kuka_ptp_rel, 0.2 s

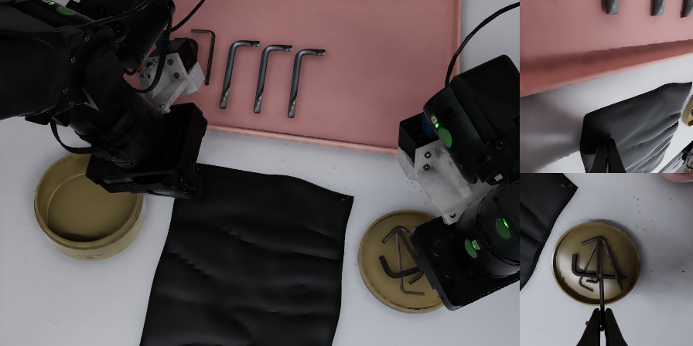R joints 28 83 50 -49 0 3, 227 -182 57, 11 8 -99, 42 -91 -3, 3. L joints -27 118 78 -40 29 -20, 320 44 18, -11 -49 -87, -15 -85 50, 0. Camera 3 1 701, 44 -3 -90, -1 -100 3

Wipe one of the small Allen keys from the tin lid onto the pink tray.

R: PTP_REL {A1 -0.09, A2 -0.11, A3 0.03, A4 -0.01, A5 -0.07, A6 -0.48}
R: GRIP(0.0)
L: PTP_REL {A1 0.08, A2 0.03, A3 -0.10, A4 0.08, A5 0.01, A6 0.08}
